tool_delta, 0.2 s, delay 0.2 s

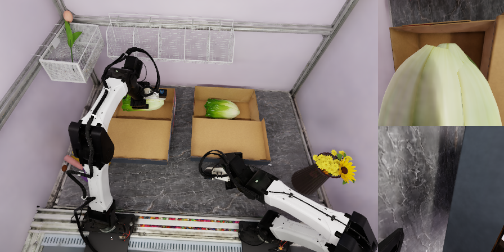R 182 795 333, -6 76 65, -8 -65 76, 91. L -170 715 604, 22 91 35, -2 36 -93, 66. Camera 908, 2 83 55, 100 -2 0

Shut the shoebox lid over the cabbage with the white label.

R500517501471503498501 L471463537497503501494
